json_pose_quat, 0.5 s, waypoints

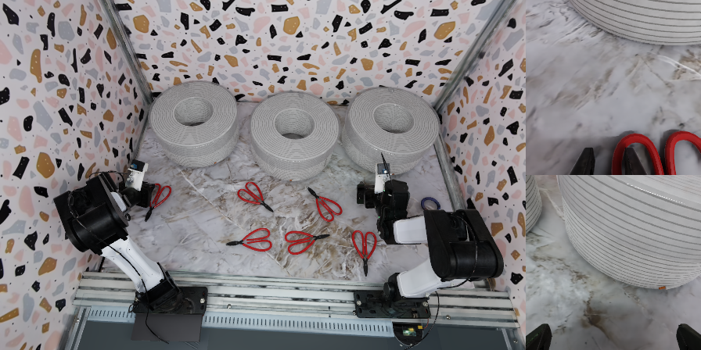R 360 -317 66, 87 -12 -47, -3 -98 20, 92. L 365 445 19, 75 -19 -63, -26 -97 -1, 23. Camera -147 48 931, 52 1 -85, 2 -100 0
{"right": {"position": [0.360, -0.317, 0.066], "rotation": [0.095, 0.857, 0.041, 0.505], "gripper": 0.092}, "left": {"position": [0.365, 0.445, 0.019], "rotation": [0.051, 0.894, -0.120, 0.429], "gripper": 0.023}}

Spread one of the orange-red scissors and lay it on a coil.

{"left": {"position": [0.361, 0.440, 0.013], "rotation": [0.054, 0.898, -0.116, 0.421], "gripper": 0.022}}
